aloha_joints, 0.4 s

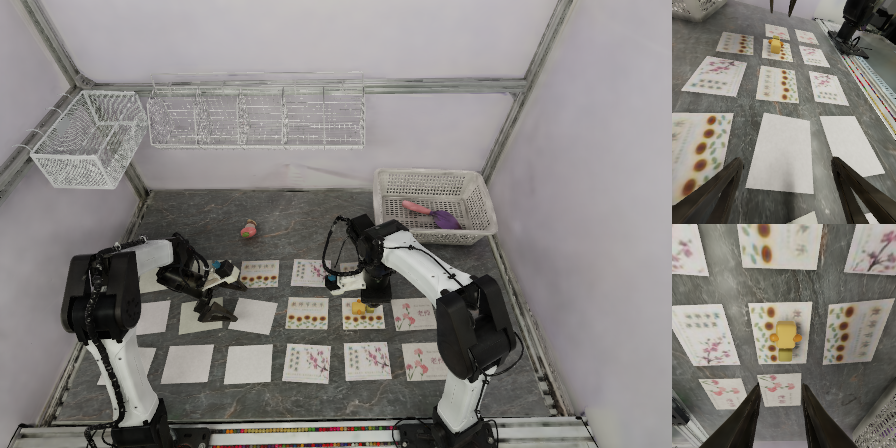R joints 25 104 81 -68 1 -64, 299 -161 92, 0 -1 -100, 100 -1 0, 40. L joints 3 119 73 -65 55 101, 308 183 57, -17 -83 -53, -98 7 20, 91. Camera -109 -56 883, 63 -2 -78, -2 -100 1
[0.054, 2.071, 1.280, -1.136, 0.961, 1.768, 0.99, 0.444, 1.814, 1.420, -1.189, 0.015, -1.124, 0.44]

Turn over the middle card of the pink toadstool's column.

[0.071, 2.087, 1.230, -1.068, 0.936, 1.993, 1.00, 0.444, 1.814, 1.420, -1.189, 0.015, -1.125, 0.44]
